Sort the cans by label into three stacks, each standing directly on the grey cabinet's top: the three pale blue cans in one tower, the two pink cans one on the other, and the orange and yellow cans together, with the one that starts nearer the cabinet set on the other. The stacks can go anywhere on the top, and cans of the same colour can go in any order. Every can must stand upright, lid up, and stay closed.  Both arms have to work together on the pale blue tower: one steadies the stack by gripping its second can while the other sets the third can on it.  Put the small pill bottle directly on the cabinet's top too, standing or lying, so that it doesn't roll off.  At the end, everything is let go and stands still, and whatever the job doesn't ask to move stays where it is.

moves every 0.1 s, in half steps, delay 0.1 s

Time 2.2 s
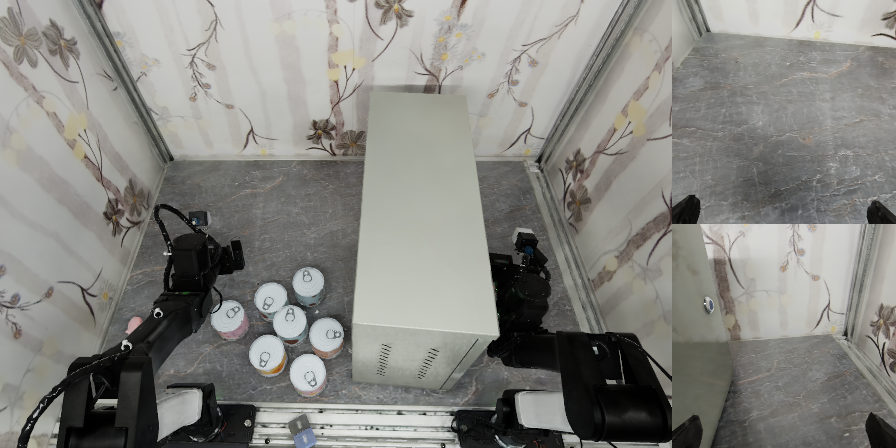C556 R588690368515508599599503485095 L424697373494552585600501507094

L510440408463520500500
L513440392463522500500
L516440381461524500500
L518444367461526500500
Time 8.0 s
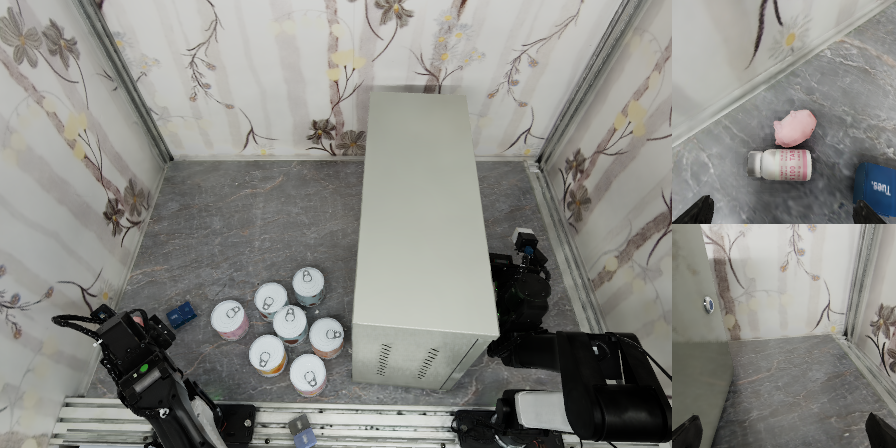C556 R588690368515508599599503485095 L386712320446570547567502574078

L473530521
L471534520
L472528525505502505500
L474520525507502508500
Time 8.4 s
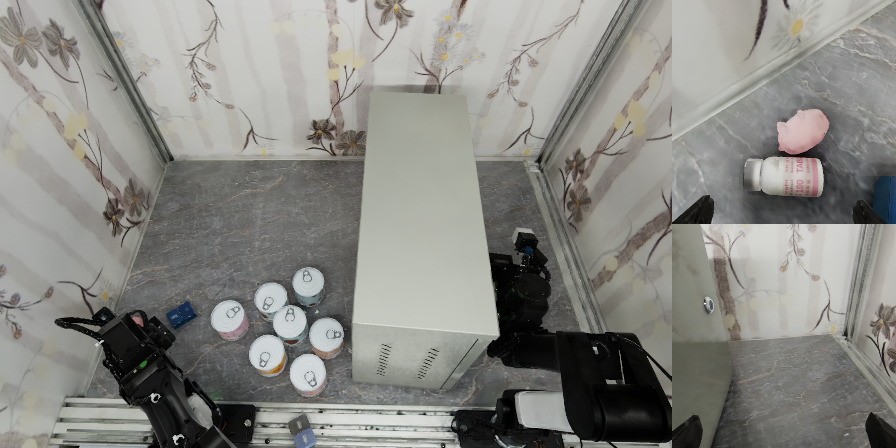C556 R588690368515508599599503485095 L383719321446572545565501576078

L476514527509504508500
L481510522507504508500
L483508521507504508500
L488504518505504507500
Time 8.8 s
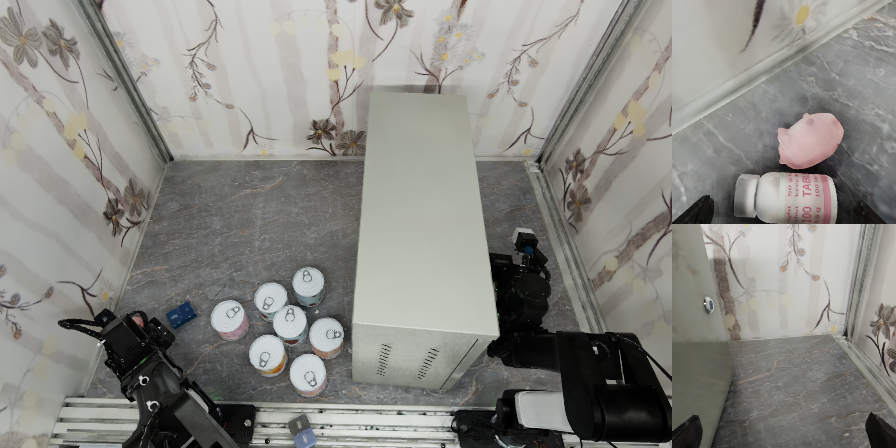C556 R588690368515508599599503485095 L380725323447572544564501576078

L488502516505504507500
L491500512503504505500
L494504511
L496504507
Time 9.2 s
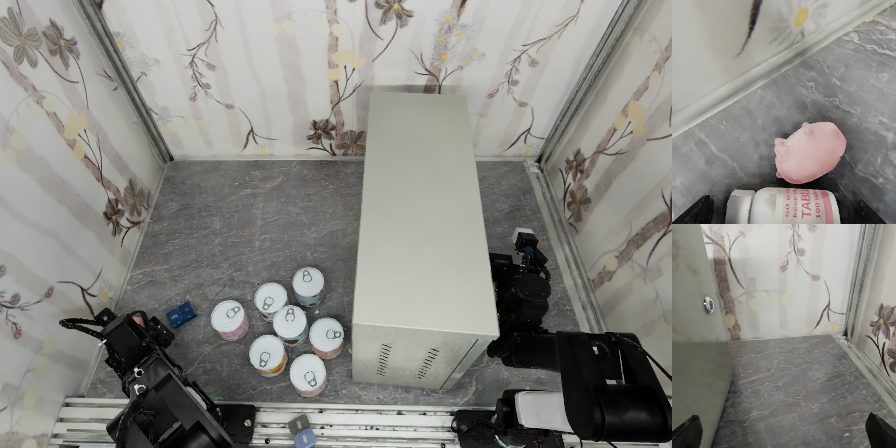C556 R588690368515508599599503485095 L379726325446571545565501576078

L497506505
L499508504
L502512502498504500500
L502510500
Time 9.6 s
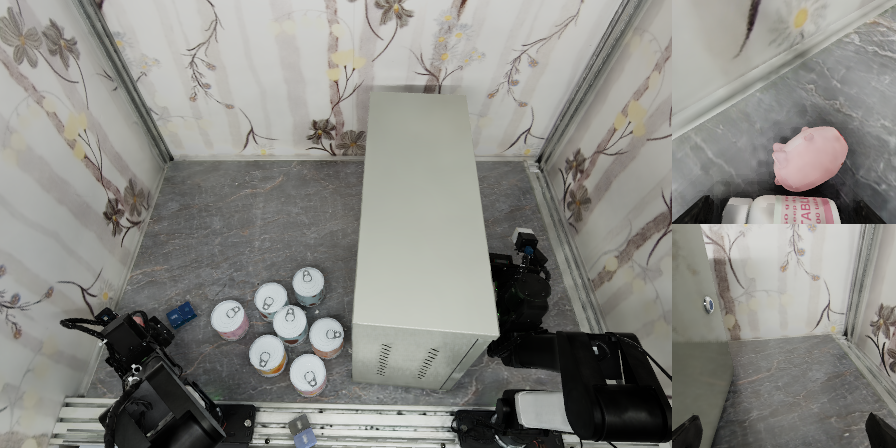C556 R588690368515508599599503485095 L379727325446571545565500576078

L502504500
hold
L504502501
L504502501
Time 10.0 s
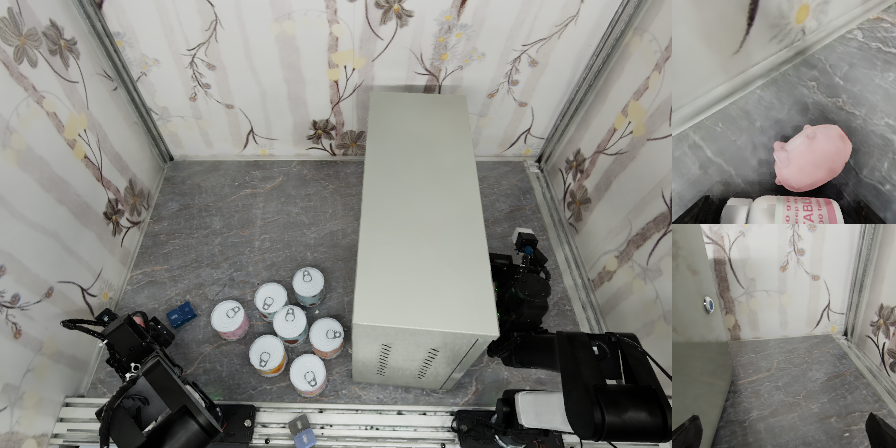C556 R588690368515508599599503485095 L379728325446571545564500576078

L504502501
hold
hold
hold
L502500502500502500469
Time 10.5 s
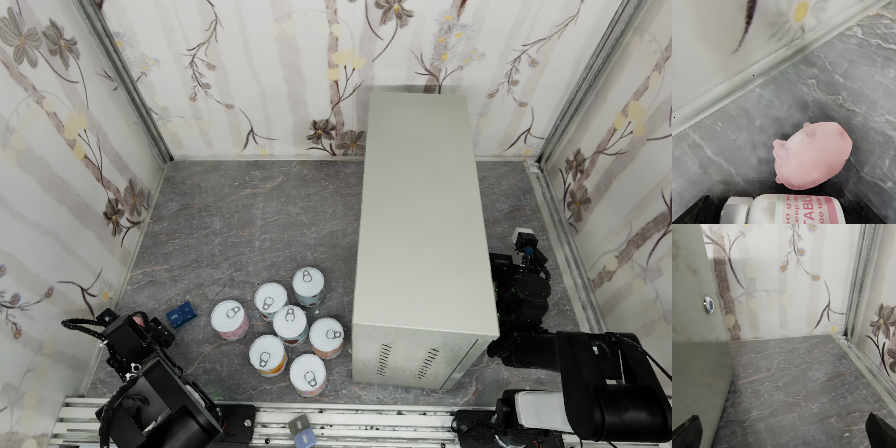C556 R588690368515508599599503485095 L379728325446571545565502576078

L502500502500500500469
L500500502500500500484
L500500500500500500490
L500500500500500500490
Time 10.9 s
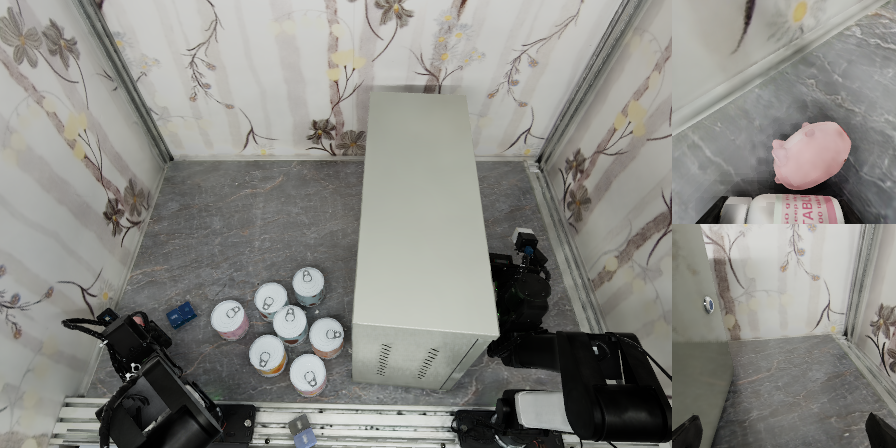C556 R588690368515508599599503485095 L379728325446571545566502576058

L500500500500500500490
L504500499498500498490
L507500497497500495490
L507496497497502495490
L507492497497502495490
L508486500497504495490
L510478502497504495490
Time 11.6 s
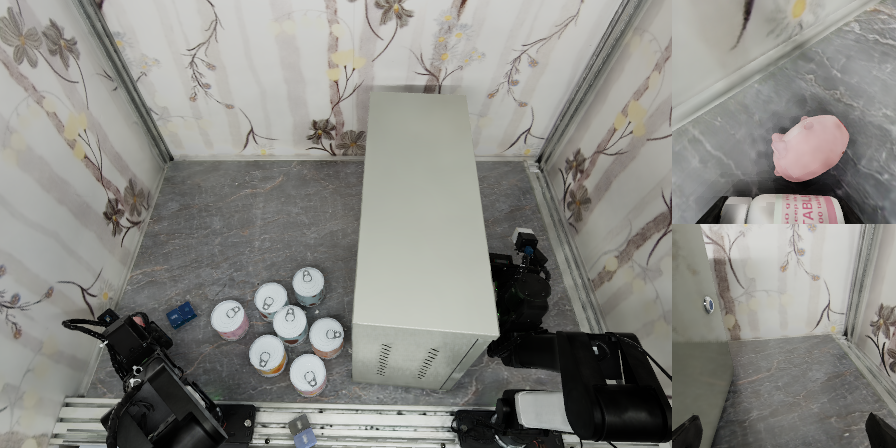C556 R588690368515508599599503485095 L380728324447572545566501575058

L513466507497508497490
L517458508497510497490
L523462507495512495490
L528470504493514492490
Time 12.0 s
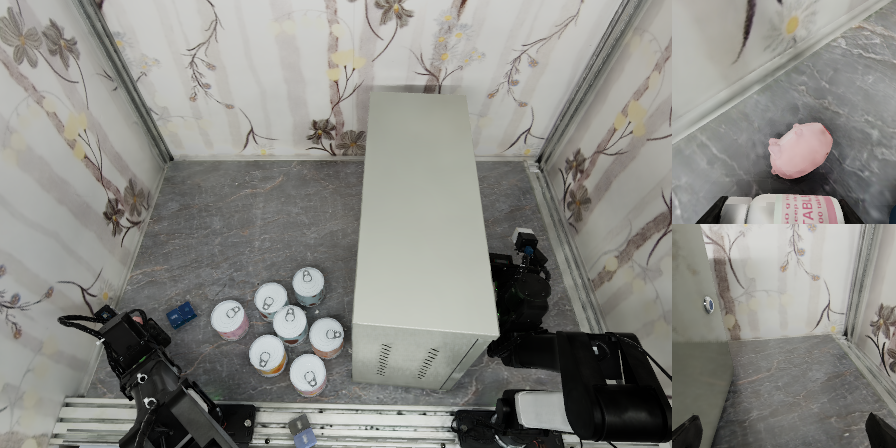C556 R588690368515508599599503485095 L380722325447571547567501574058

L546462506491522492490
L564446508491532492490
L588418517493546494490
L606404519493554494490
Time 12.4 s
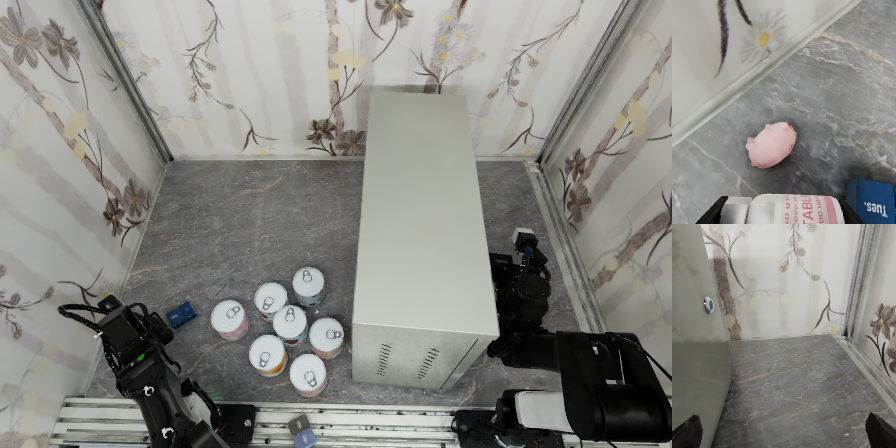C556 R588690368515508599599503485095 L386714327453570553576501566058

L622406512490558492490
L628412505490558492490
L628420495487558493490
L627420491487558495490
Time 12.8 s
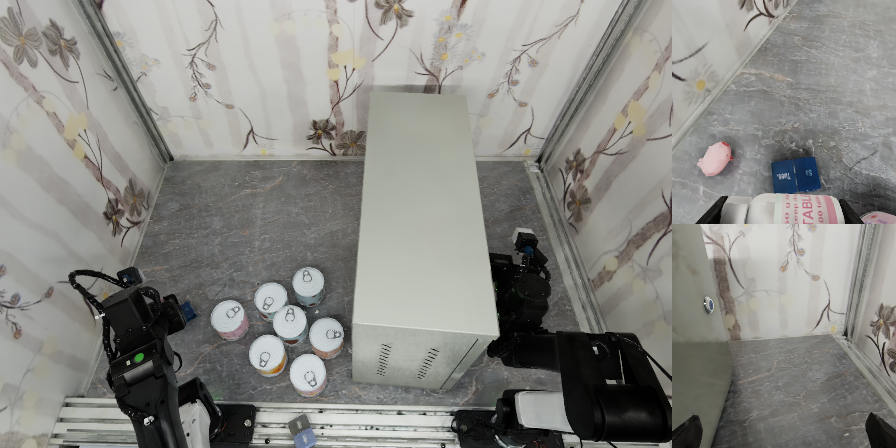C556 R588690368515508599599503485095 L406693334474568569594502534058

L624414486488558497490
L618410483490560498490
L613412477490558498490
L610412475490558500490
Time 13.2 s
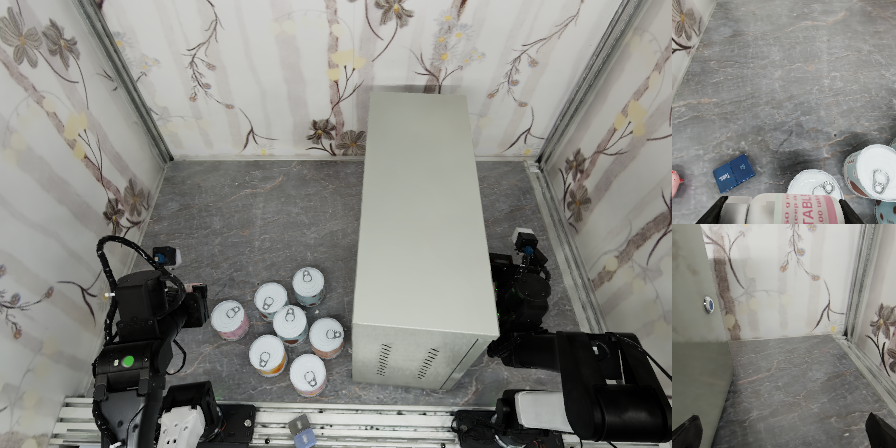C556 R588690368515508599599503485095 L424678334498568574600501502058

L612412473492560500490
L611410471494560501490
L609410468493560503490
L612410467495560503490
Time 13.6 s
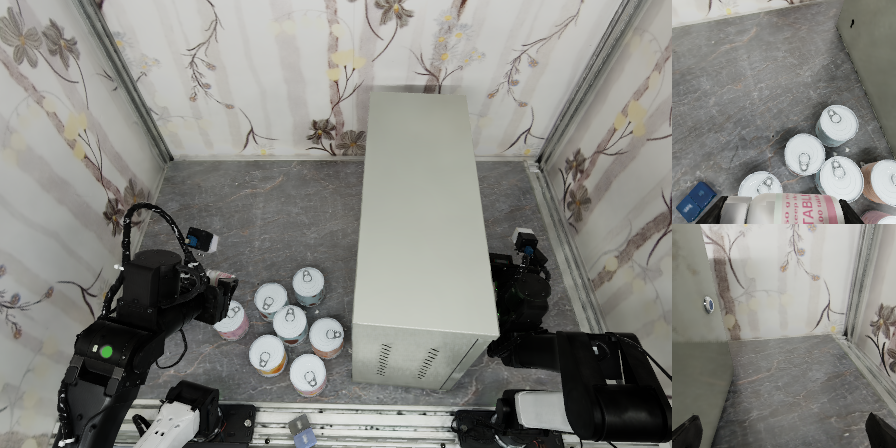C556 R588690368515508599599503485095 L445662332526568569593501464058

L614414465495560503490
L614418463495560503490
L615424459497558503490
L620426456498560502490
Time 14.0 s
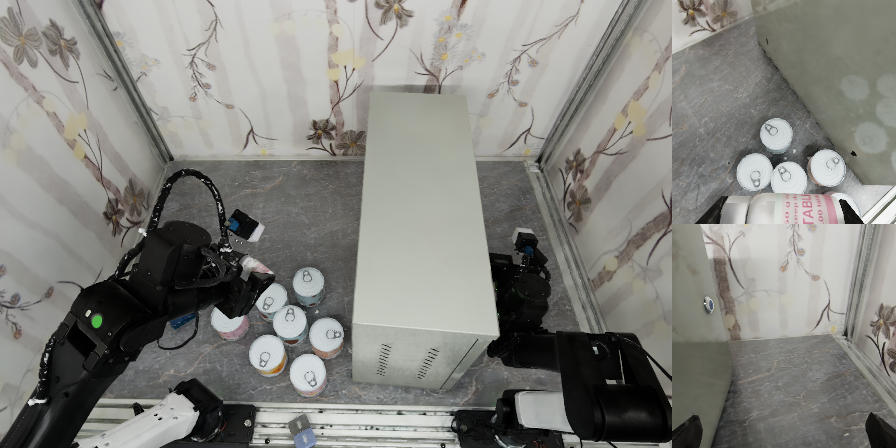C556 R588690368515508599599503485095 L466647328548568556575501434058

L623432451498560502490
L625436449498560500490
L628448448500558500490
L624454445500556498490
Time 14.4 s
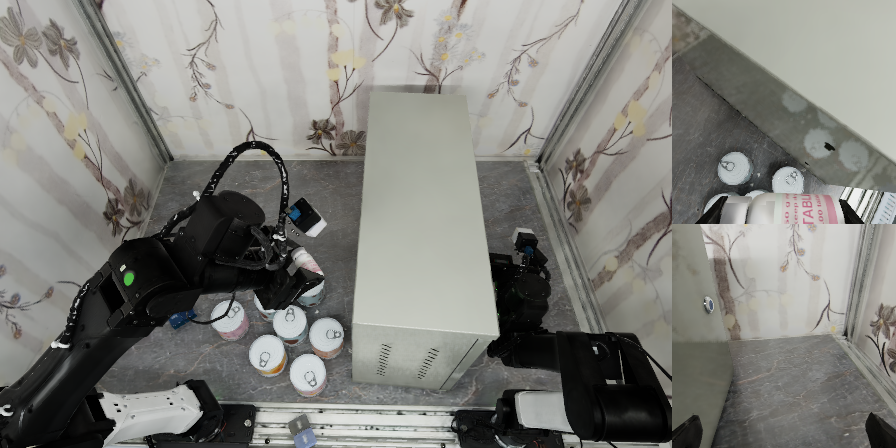C556 R588690368515508599599503485095 L488636323563568537550501413058

L607466449500548498490
L593476457500540498490
L562486466500528500490
L544488475500520500490
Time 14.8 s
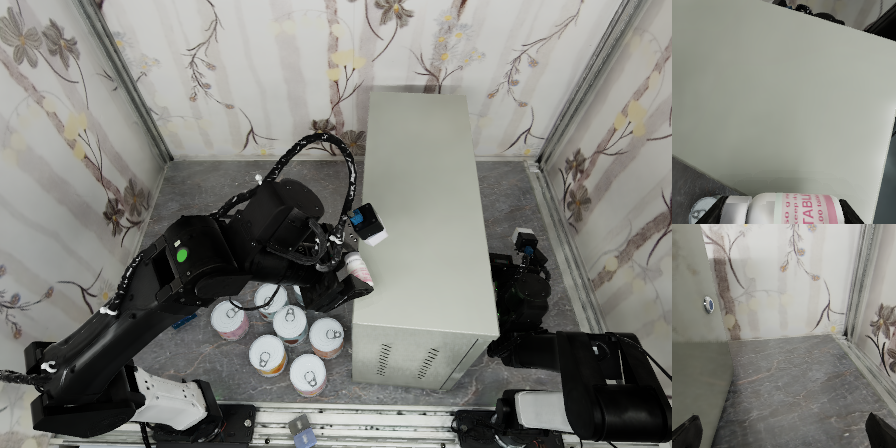C556 R588690368515508599599503485095 L508632317570568520526501403058

L522488484500512500490
L509490488498508500490
L501492488
L499494487
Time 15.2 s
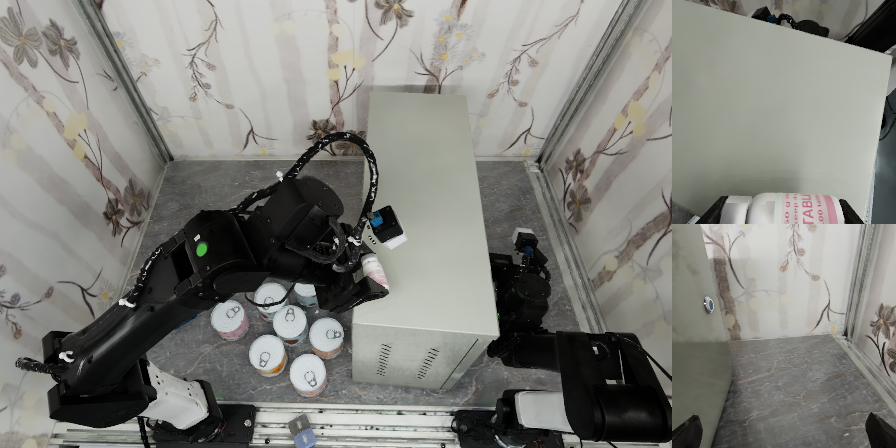C556 R588690368515508599599503485095 L511632317571568518523502403058

L498494489
L498494489
L498496491
L499500494
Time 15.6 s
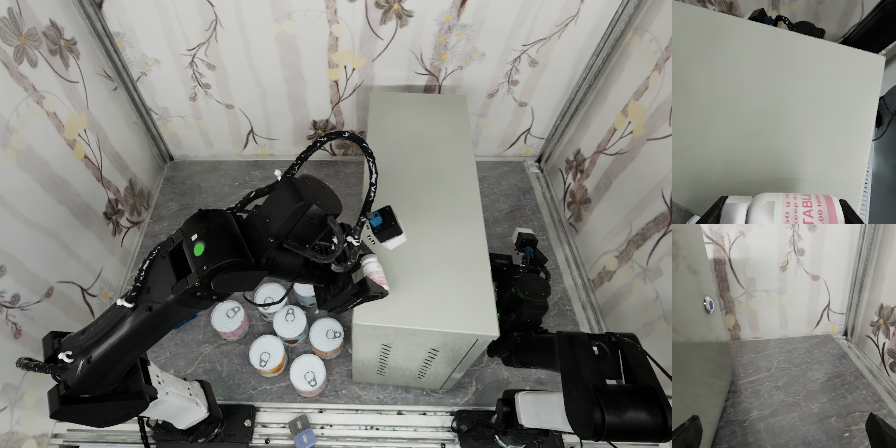C556 R588690368515508599599503485095 L511631316572568517522501402058

L501502496
hold
hold
hold
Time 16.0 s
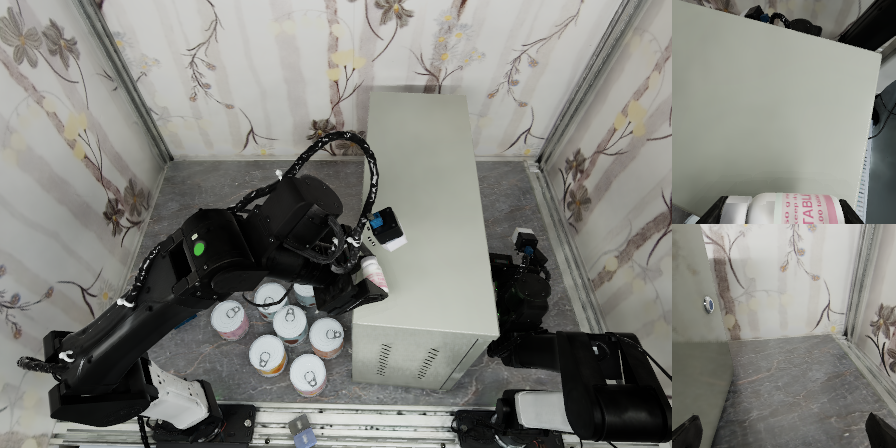C556 R588690368515508599599503485095 L511631315571568516521500402058

hold
L513496505502498498490
L528496512503496497490
L557500519503496497490
L582504530503494497490
L601504534503492497490
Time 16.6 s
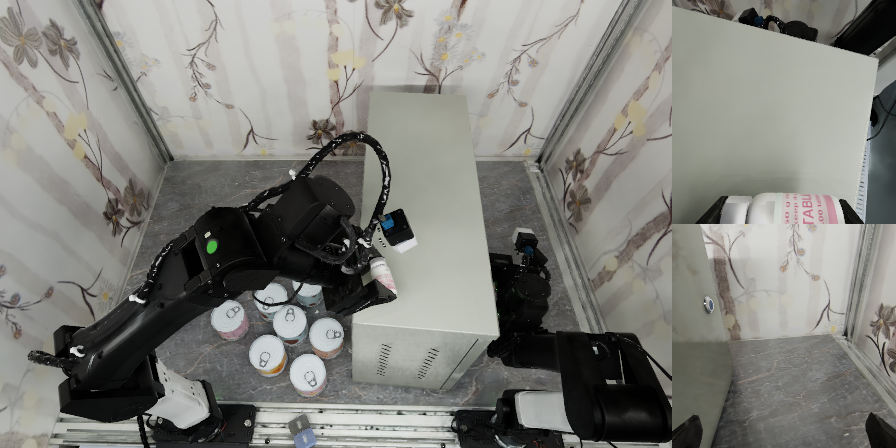C556 R588690368515508599599503485095 L516632315571569514519500402058

L607506535501490494490
L593504532501490494490
L576504529503490495490
L554496524504492493490
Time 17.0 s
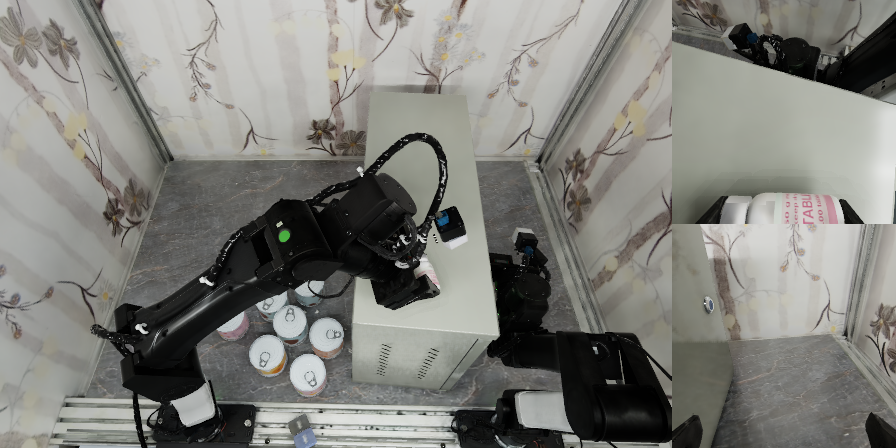C556 R588690368515508599599503485095 L532635318570570513519500402058

L539492519504494493490
L523492515504494491490
L515492514504494491490
L510502512504494493490
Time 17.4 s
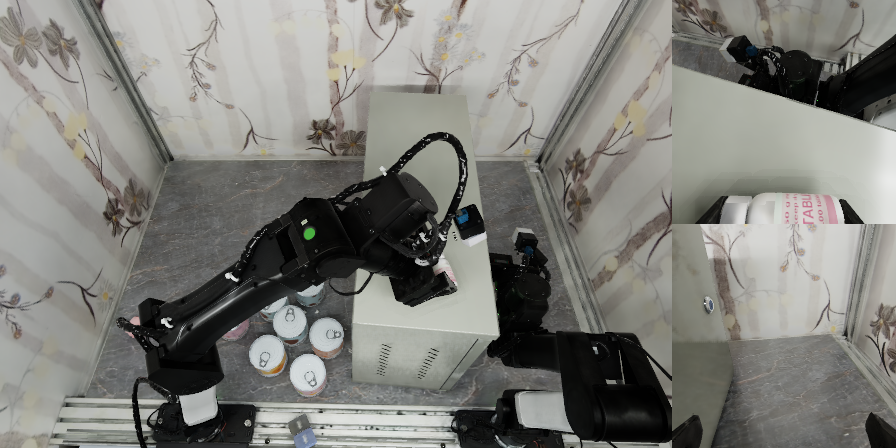C556 R588690368515508599599503485095 L537636320571569514518501402058

L506506510501494494490
L502502509501494494490
L496498507504494493490
L491506504501494496490
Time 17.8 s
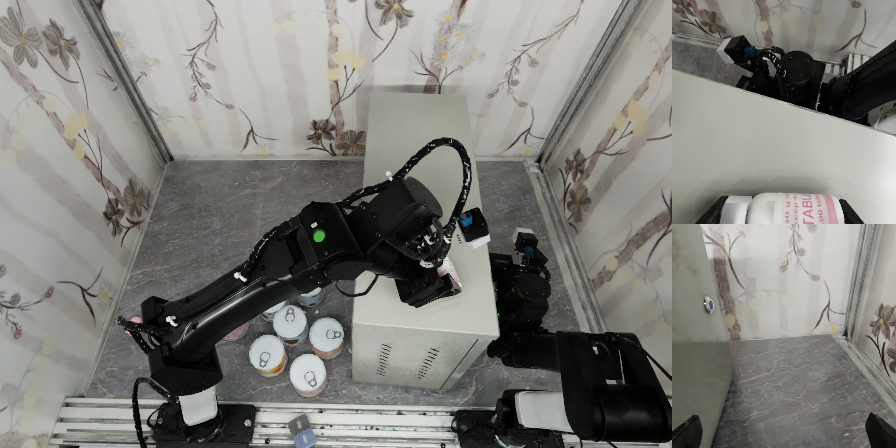C556 R588690368515508599599503485095 L539639320572568514518501402058

L487512503500494500490
L487512503500494502490
L487512503499494504490
L487512503497492503490
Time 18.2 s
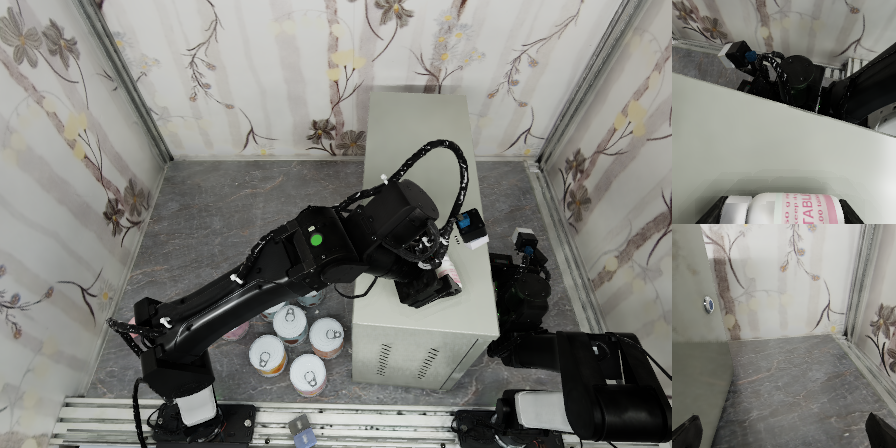C556 R588690368515508599599503485095 L540639320573567514518501402058

L487512503497492503490
L487512503499494504490
L487512503499494504490
L487512503499494506490
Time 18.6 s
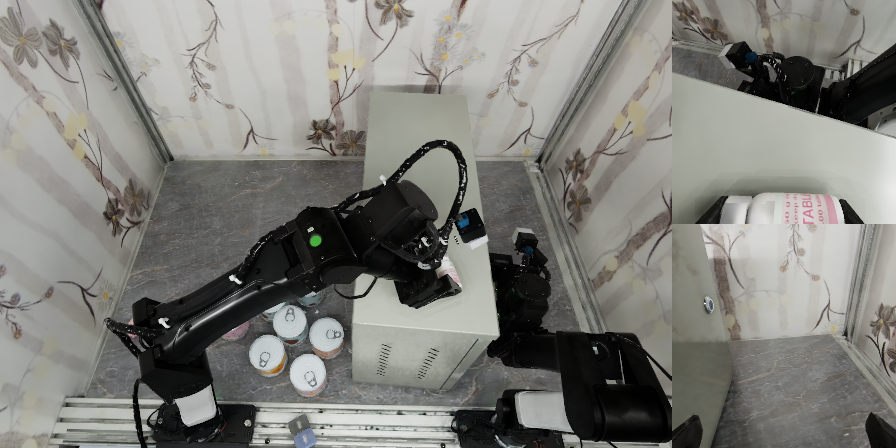C556 R588690368515508599599503485095 L539639320574566515518501402058

L487512501497494505490
L489512502497496505490
L491512502499498506490
L494512501499498506490
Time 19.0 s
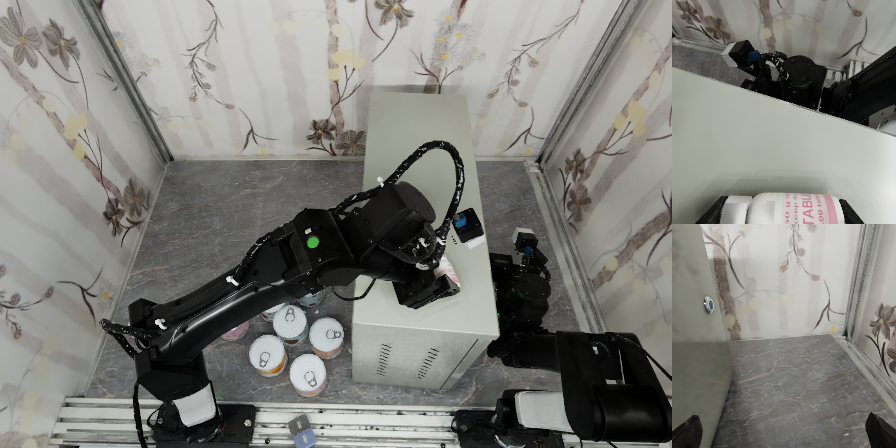C556 R588690368515508599599503485095 L539639320574566516520501402058

L494510501
L494510501
L494510501
L496510501
L496510501
L496510501
L496510501499500504537
L496510501499500504537
L497510497499502506523
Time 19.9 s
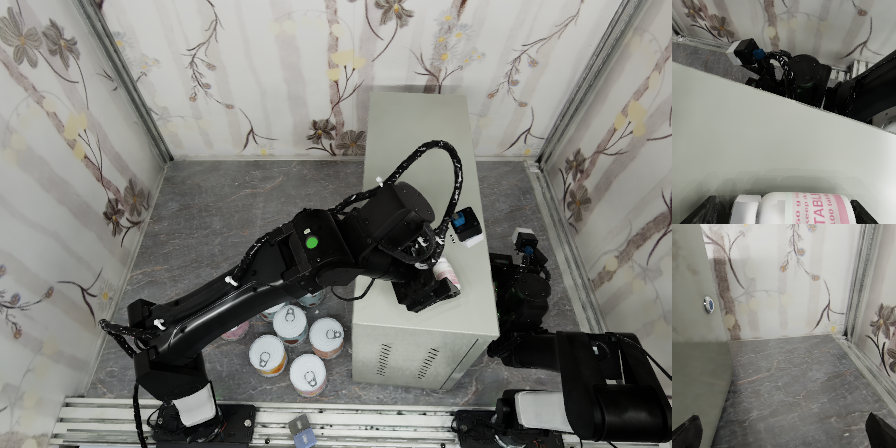C556 R588690368515508599599503485095 L538639321572567518523501403082

L505502497
L505502497
L507502497
L491498496500500502500
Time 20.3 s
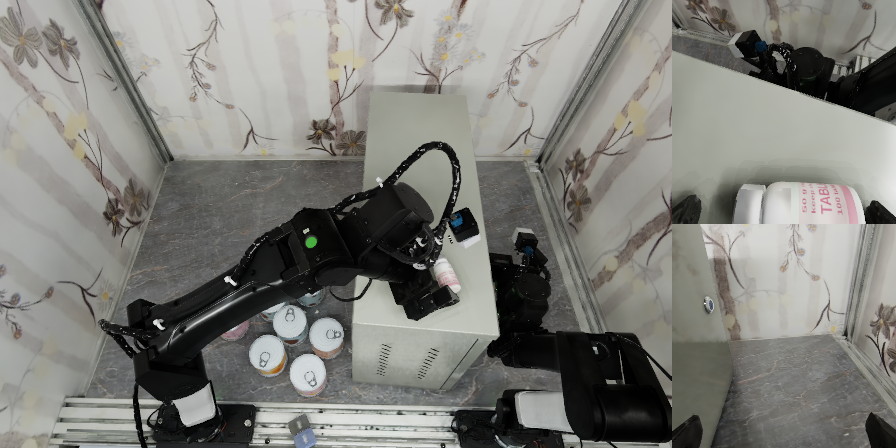C556 R588690368515508599599503485095 L537640321571568518523501403093

L477494495497498503500
L441482487497488505500
L409468478498478508500
L371464462498462508500
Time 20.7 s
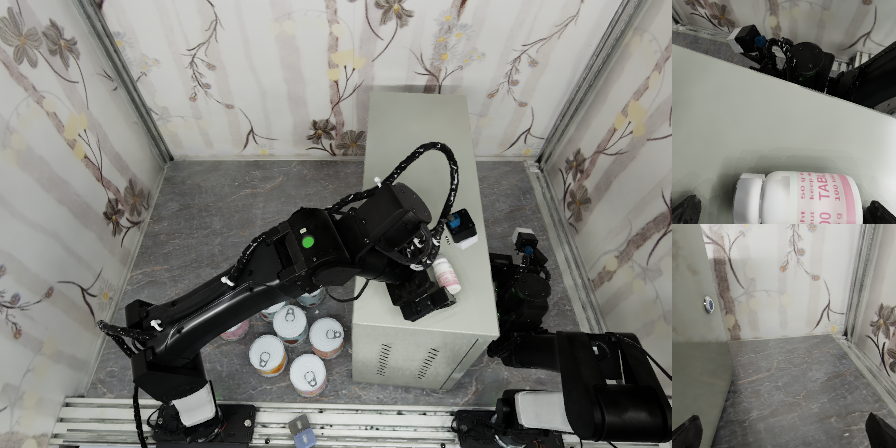C556 R588690368515508599599503485095 L532640320568571518525501403093

L354460454500448502500
L353468452501440494500
L357478459502432490500
L377506473503428488500
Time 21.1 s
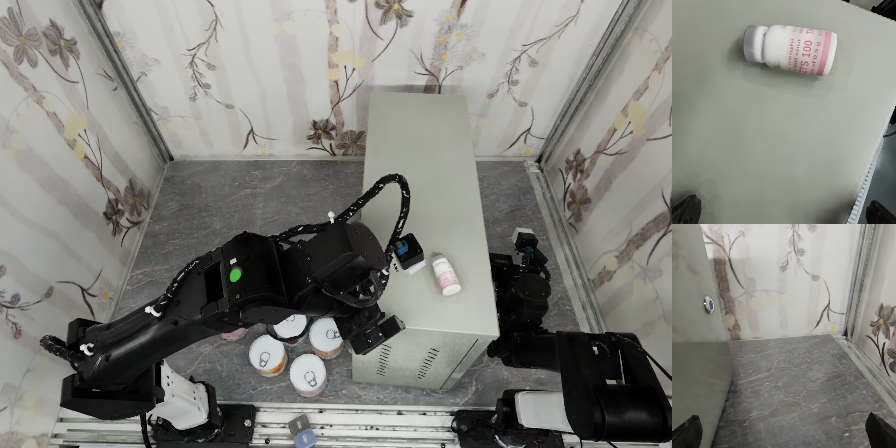C556 R588690368515508599599503485095 L511639309557577528540504408093

L397526484501426486500
L418556499501422484500
L433572506500420480500
L454588513500416473500
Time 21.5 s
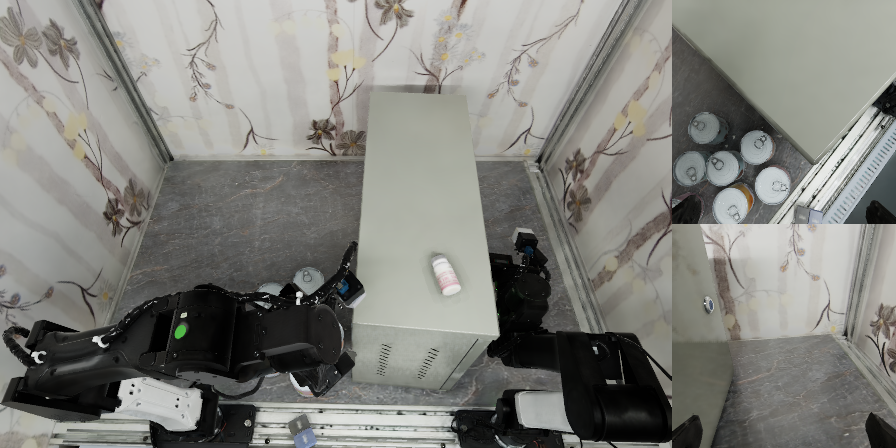C556 R588690368515508599599503485095 L492649301542580542562508422093

L472594514499416469500
L484602515499414467500
L496608511499416465500
L503616505497416465500
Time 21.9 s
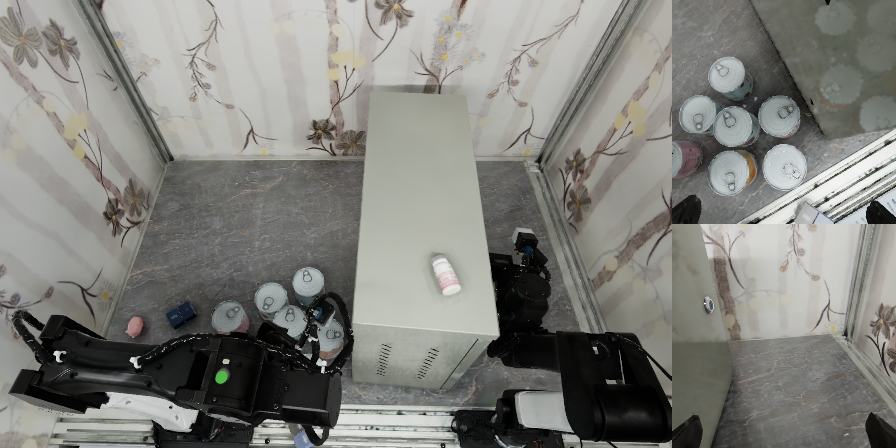C556 R588690368515508599599503485095 L483670300522581555585512448093

L511628498497418467500
L515626497499422467500
L517624496500424469500
L517602496502436470500
